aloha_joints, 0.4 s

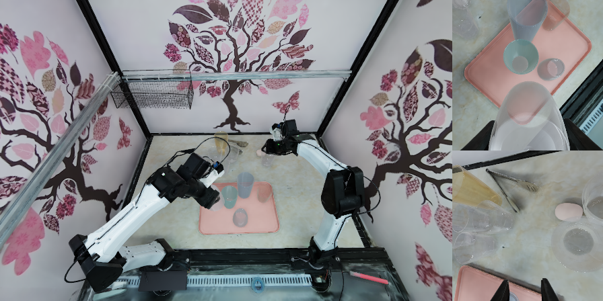R joints 12 106 88 -36 -19 16, 461 -150 182, 48 44 -76, 15 -89 -43, 30. L joints -43 68 74 -69 7 1, 185 111 254, 26 -40 -88, -72 -69 10, 63. Camera -138 47 896, 64 0 -77, -1 -100 -1
[-0.759, 1.182, 1.298, -1.199, 0.129, 0.020, 0.70, 0.217, 1.853, 1.545, -0.627, -0.339, 0.278, 0.33]

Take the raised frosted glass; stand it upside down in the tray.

[-0.830, 1.121, 0.817, -0.800, 0.043, 0.021, 0.65, 0.309, 2.044, 1.749, -0.754, 0.031, 0.093, 0.39]
